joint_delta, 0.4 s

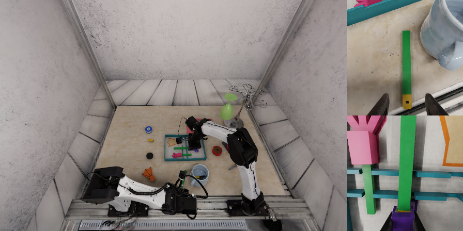R joints 34 123 92 -54 -11 -60, 342 -40 31, -2 20 -98, 100 7 0, 23. L joints -95 82 41 -37 -36 -70, 80 42 62, 58 -21 -79, -35 -94 0, 44. Camera -144 76 886, 67 0 -74, 0 -100 0

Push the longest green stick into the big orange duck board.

R498498499511497490477 L500500500500502500501
